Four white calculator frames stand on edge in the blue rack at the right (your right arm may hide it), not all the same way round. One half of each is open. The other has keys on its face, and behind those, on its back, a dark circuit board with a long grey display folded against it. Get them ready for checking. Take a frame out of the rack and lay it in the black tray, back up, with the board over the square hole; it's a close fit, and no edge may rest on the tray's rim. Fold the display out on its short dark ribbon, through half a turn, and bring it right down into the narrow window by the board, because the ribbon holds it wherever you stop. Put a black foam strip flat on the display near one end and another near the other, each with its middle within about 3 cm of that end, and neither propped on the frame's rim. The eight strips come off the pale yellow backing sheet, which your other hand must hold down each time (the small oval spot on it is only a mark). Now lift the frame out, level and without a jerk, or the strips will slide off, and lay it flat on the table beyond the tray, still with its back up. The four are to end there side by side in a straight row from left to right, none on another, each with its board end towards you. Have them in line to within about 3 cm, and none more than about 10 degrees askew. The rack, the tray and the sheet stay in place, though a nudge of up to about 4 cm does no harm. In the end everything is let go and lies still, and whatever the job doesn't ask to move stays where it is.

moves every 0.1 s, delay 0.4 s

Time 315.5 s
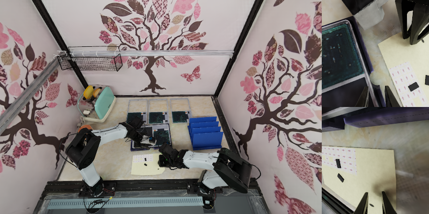C550 R497720316450586514587549509020 L480712337556581485470503405023

R494503504502500503500 L499486462494511492500
R494503503502500503500 L501485468495509492500
R494503503502500503500 L504488477496507491500
R494503504502500503500 L506490483497505491500
R494503504502500503500 L508492489497504491500
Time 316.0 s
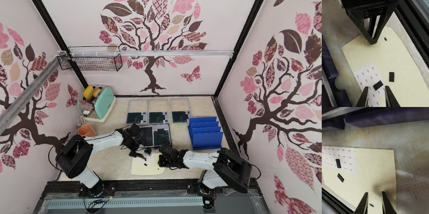C550 R497720316450586514587549509020 L475713321553581474458498409023

R494503504502500503500 L510492491498504491500
R494503504502500503500 L511492493498504491500
R494503504502500503500 L510494492497504491500
R494503504502500503500 L510496492496503492500
R494503504502500503500 L510495492496503492500
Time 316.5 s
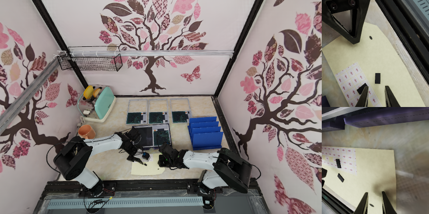C550 R497720316450586514587549509020 L473715317552580471455498411023

R494503504502500503500 L510491493497503492500
R494503504502500503500 L510488493497503492500
R494503504502500503500 L510487493497503492500
R494503504502500503500 L510487492496503492500
R494503504502500503500 L509487492496503492500
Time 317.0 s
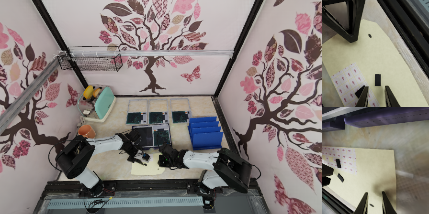C550 R497720316450586514587549509020 L473718317552580471454498411023

R494503504502500503500 L508488493497502493500
R494502504502500503500 L507489495497502494500
R494503504502500503500 L505491497498501496500
R494503504502500503500 L503493499
R494503504502500503500 L502495500
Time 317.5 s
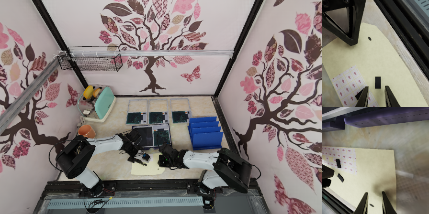C550 R497720316450586514587549509020 L474717316555578469453498412023

R494503504502500503500 L501496501
R494503503502500503500 L500498501
R494503503502500502500 L500499502
R494503504502500502500
R494503504502500502500
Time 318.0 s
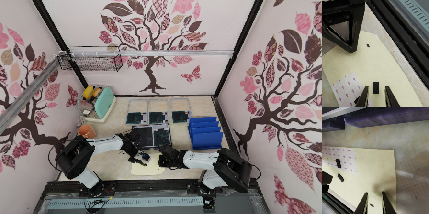C550 R497720316450585514587549509020 L475715314557575467452498413023

R494503504502500502500
R494503504502500502500
R494503504502500502500
R494502504502500503500 L498506500
R494502504502500503500 L498511500
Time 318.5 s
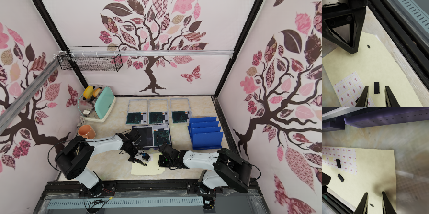C550 R497720316450585514587549509020 L475714315557575467452498413023

R494503504502500502500 L497514500
R494503504502500502500 L497515500
R494503504502500502500 L496517499
R494503504502500502500 L496518498
R494503504502500502500 L496517498
R494503504502500502500 L496516498
R494503504502500502500 L496515499
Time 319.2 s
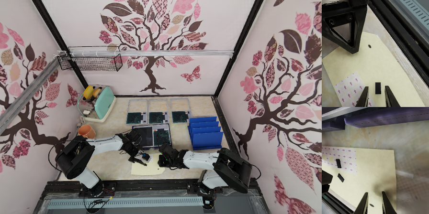C550 R497720316450585514587549509020 L476716315558575468451500413023

R494502504502500502500 L496515498
R494502504502500503500 L496514497
R494503504502500502500 L496513497
R494503504502500502500 L496511498
R494503504502500502500 L495511498
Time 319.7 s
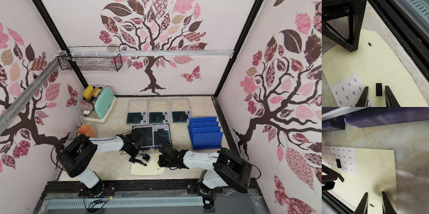C550 R497720316450585514587549509020 L476718315558575468451500413023

R495503504502500502500 L495510497
R495503504502500502500 L495510497
R495503504 L496508497
R494503504502500502500 L498505499
R494503504 L499502500
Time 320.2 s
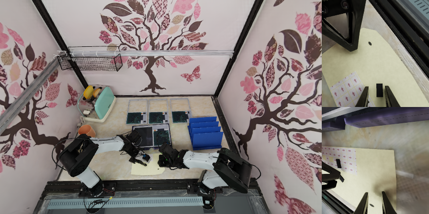C550 R497720316450585514587549509020 L476719315558575468451500413023

R495503504
R494502504502500502500
R495503504
R495503504
R495503504 L499501500500499501485
R495503504 L499501499500499501485
R495503504 L498501498499499501493
R494503504 L498501498
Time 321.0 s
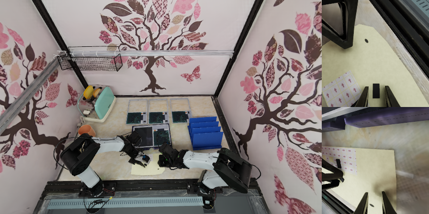C550 R497720316450585514586549509020 L475721314557575467451498413023

R495503504 L498496498
R495503504 L498492498
R495503504 L498482498
R495503504 L498473498
R495503504 L501464501
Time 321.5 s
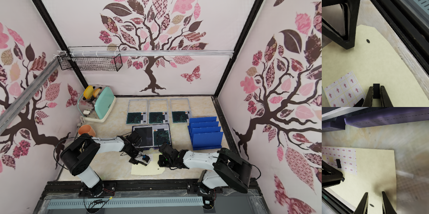C550 R497720316450585514586549509020 L475721314558575467451499413010

R494503504502500502500 L504459505
R495503504 L507462514502498499500
R495503504 L507467520502496499500
R495503504 L509476533502492499500
R495503504 L511484541501489499500
R495503504 L512490543501489500500
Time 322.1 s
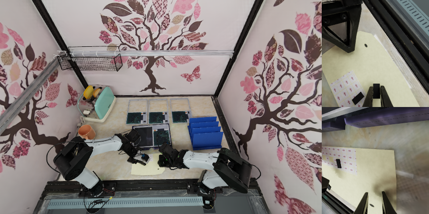C550 R497720316450585514586549509020 L475712314557575467452498413009

R495503504 L514493545501488500500
R495503504 L515491548502488499500
R495503504 L516489548503488498500
R495503504 L519489550503488498500
R495503504 L521489550503488498500
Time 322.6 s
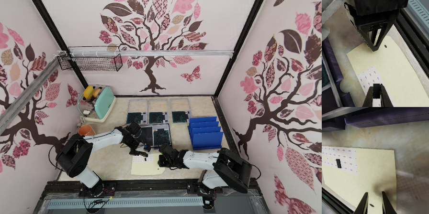C550 R497720316450585514586549509020 L478708327559576473461497408009

R495503504 L521490548503488498500
R495503504 L522490549504488498500
R495503504 L523490550504487498500
R495503504 L524489549504488497500
R495503504 L526489549504488497500
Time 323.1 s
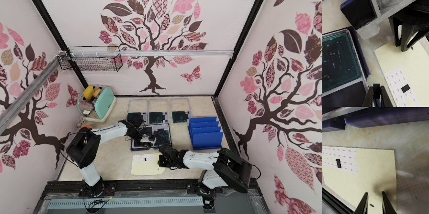C550 R497720316450585514586549509020 L483708342561577481474497404009

R495503504 L528488549504488497500
R495503504 L528488547504488498500
R495503504 L529488547504488498500
R495503504 L530488546504488498500
R495503504 L530489543504489498500
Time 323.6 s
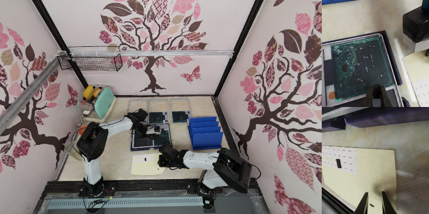C550 R497720316450585514586549509020 L491708357563577490487498401009

R495503504 L531491542504490498500
R495503504 L529492539503490498500
R495503504 L526493536503491498500
R495503504 L519501524502493498500
R495503504 L513506515502495498500
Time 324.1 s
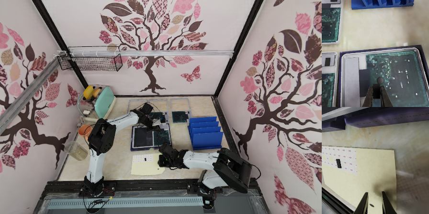C550 R497720316450585514586549509020 L500708372563578500500500400009

R495503504 L510508510502497498500
R495503504 L510506510503498497500
R495503504 L509502509504499497500
R495503504 L509500508504499498500
R495503504 L508497507504499498500
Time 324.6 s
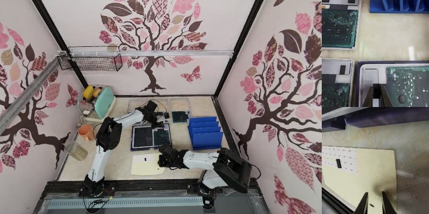C550 R497720316450585514586549509020 L505711380563578504508499400009

R495503504 L508497507503499498500
R495503504 L508497506503499497500
R495503504 L508497506503500497500
R495503504 L508497506503500497500
R495503504 L508497506503500498500
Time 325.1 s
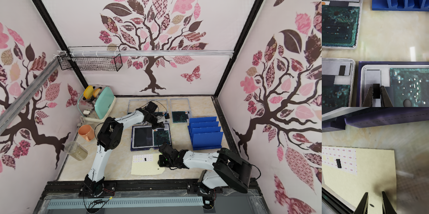C550 R497720316450585514586549509020 L505713381562578505508500400009

R495503504 L507500505503500498500
R495503504 L506502504502500498500
R495503504 L504500504
R495503504 L502503503
R495503504 L501506502
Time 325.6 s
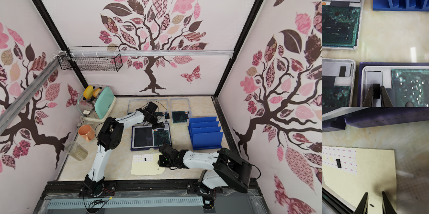C550 R497720316450585514586549509020 L506714381563577506509500400009

R495503504 L501506501
R495503503 L500505500
R495503504 L500504500
R495503504 L500502500
R495503504
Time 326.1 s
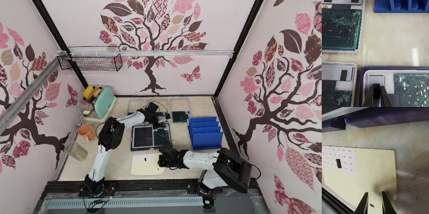C550 R497720316450585514586549509020 L507715382564576507509502400009

R495503504
R495503503
R495503504
R495503504
R495503504 L500500500500500500513
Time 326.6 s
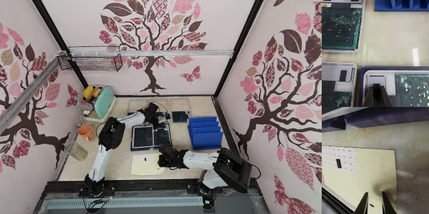C550 R497720316450585514586549509020 L507716382564576507509502400009

R495503504 L500500500500500500513
R495503504 L500498500500500500508
R495503504 L500496502
R495503503 L501491503
R495503504 L501486504
R495503504 L501477503
R495503504 L500469502
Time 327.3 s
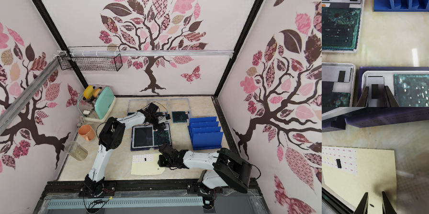C550 R497720316450585514586549509020 L507716382564576507508502400021

R495503504 L492472488
R495503504 L484475475501498500500
R495503503 L483475472
R495503503 L486470473504498497500
R495503504 L489469476507498495500
R495503504 L487474474506498496500
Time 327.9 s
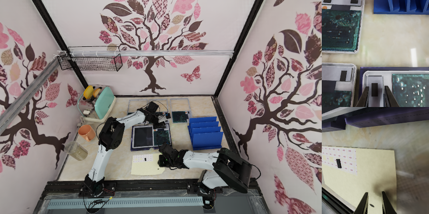C550 R497720316450585514586549509020 L505715378562578504509498400021

R495503504 L486476472506498496500
R495503503 L486476473507498496500
R495503504 L485477474506497496500
R495503504 L485477474506497496500
R495503503 L486478473506497496500
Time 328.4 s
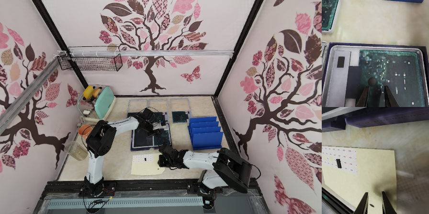C550 R497720316450585514586550509020 L496713363561579504511496401021

R495503503 L486480473506497496500
R495503504 L485481472506498496500
R495503504 L485482472505497496500
R495503503 L485483474505497496500
R495503503 L485484472505497497500
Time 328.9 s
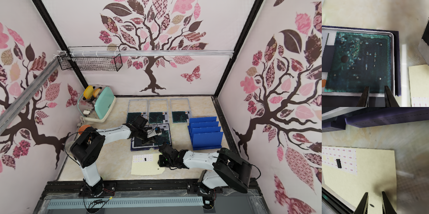C550 R497720316450585514586550509020 L488712348562579505513496401021

R495503504 L484485471505497497500
R495503504 L484487472504497497500
R495503504 L485491476504497497500
R495503503 L488494481504497497500
R495503503 L490496485504497498500
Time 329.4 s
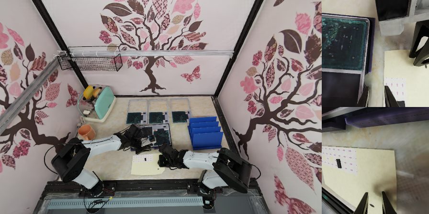C550 R497720316450585514586550509020 L480710334562578507515497401021

R495503503 L494494490504498498500
R495503503 L498496498504498497500
R495503504 L501499503504498497500
R495503504 L502501504504499497500
R495503503 L503501505504499498500
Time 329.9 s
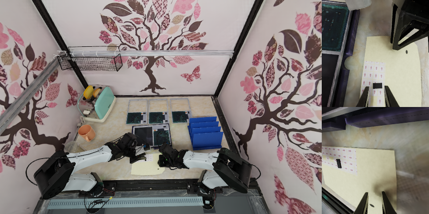C550 R497720316450585514586550509020 L474712323562578508517497402021

R495503504 L503501505504499498500
R495503503 L503502504504499498500
R495503503 L502502504504499498500
R495503504 L502500504503499498500
R495503503 L503496505503500498500
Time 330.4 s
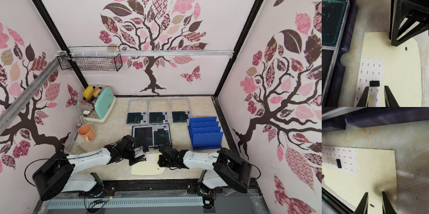C550 R497720316450585514586550509020 L473714322563577509518497402021

R495503503 L504494506504500498500
R495503504 L503493505503500498500
R495503504 L503493505503500498500
R495503503 L503493504503500498500
R495503503 L503493504503500498500
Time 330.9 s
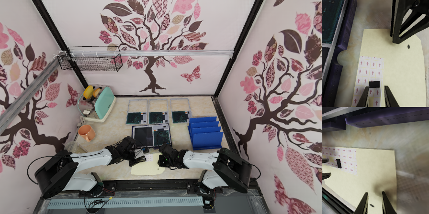C550 R497720316450585514586550509020 L473717322563577509519497402021

R495503503 L502494504503500498500
R495503503 L502494504
R495503503 L501495503
R495503504 L500497502
R495503503 L500499501
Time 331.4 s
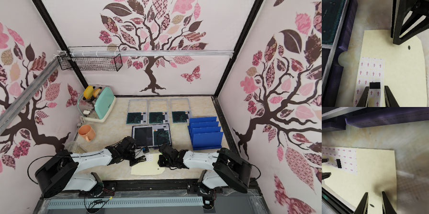C550 R497720316450585514586550509020 L473716323563577510518498402021

R495503503
R495503503
R495503503
R495503504
R495503504 L499506500500499501507
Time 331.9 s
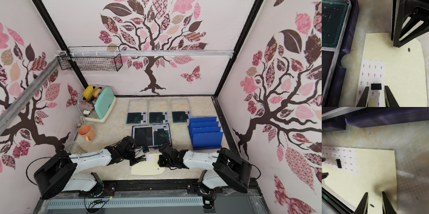C550 R497720316450585514586550509020 L474715323564576512519499402021

R495503503 L499510500500498501507
R495503503 L498513500
R495503503 L497514498498498501500
R495503503 L498514497498498501500
R495503503 L499513497
R495503504 L499513497
R496503503 L499512497
R495503503 L499511497
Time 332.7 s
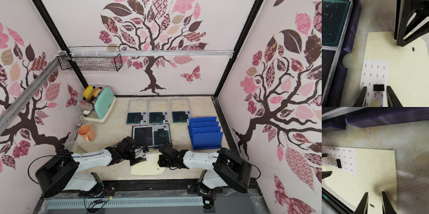C550 R497720316450585514586550509020 L474717324564575514520502402028

R495503503 L499510497
R496503503 L498511496497499501500
R495503503 L498509496497499501500
R495503503 L498508495497499501500
R496503503 L498507495497499501500
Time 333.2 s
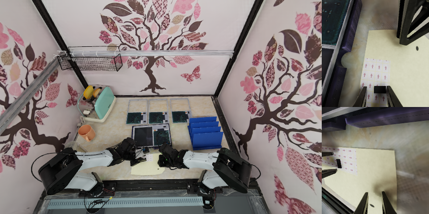C550 R497720316450585514586550509020 L474719324565575515520502402028

R495503503 L497507495497499501500
R496503503 L497507495497499502500
R496503503 L498507496497500502500
R496503503 L498506496497500502500
R496503503 L498505496498500502500
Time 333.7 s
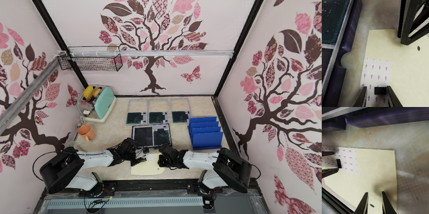C550 R497720316450585514586550509020 L474720324565575515521502402028

R496503503 L497505496
R496503503 L497505496
R496503503 L497505496498500502500
R495503503 L497505496
R496503503 L497505496498500502486
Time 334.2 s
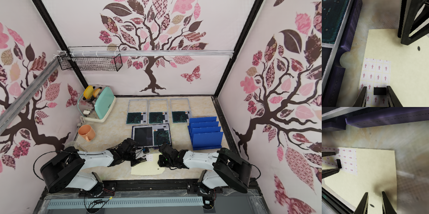C550 R497720316450585514586550509020 L474720324565574515521501402028

R496503503 L497505496498500502486
R496503503 L496505498499500502491
R496503503 L495505499
R496503503 L495501499
R496503503 L495497499499499503500
R496503503 L495487499
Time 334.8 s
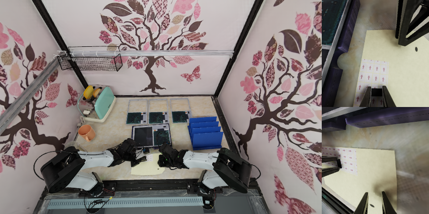C550 R497720316450585514586550509020 L475720324566574514520500402015

R496503503 L496478500
R496503503 L498470500
R496503503 L503461504
R496503503 L507460510502501497500
R496503503 L507462513502501497500
R496503503 L510471526503503497500
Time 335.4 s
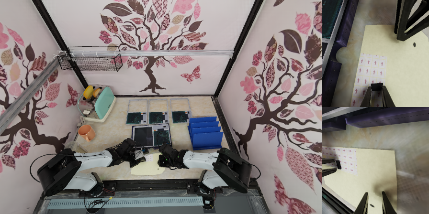C550 R497720316449585514586550509020 L472718322561578512522498402014

R496503503 L513477537503504496500
R496503503 L514482538503505496500
R496503503 L517483540504506495500
R496503503 L518481540505508494500
R496503503 L518481540505507494500
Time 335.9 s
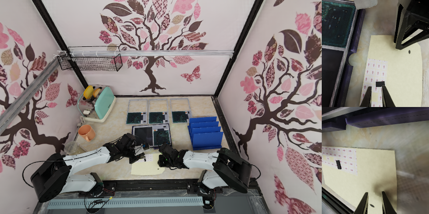C550 R497720316449585514586550509020 L473710328560579513523498403014

R496503503 L518481542505507494500
R496503503 L518481543505507494500
R496503503 L517481541505507494500
R496503503 L517481542505507494500
R496503503 L516482542504507495500
